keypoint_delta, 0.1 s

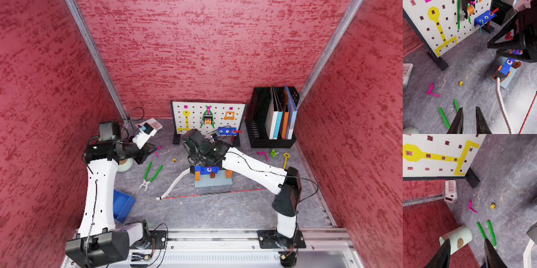R -45 643 451, -37 67 65, 45 74 -50, 40. L -193 584 400, 55 64 54, 70 0 -71, 17. Camera 879, 1 77 63, 100 -2 0

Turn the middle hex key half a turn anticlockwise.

R528501506519562459537537434 L500500500497499503504499497
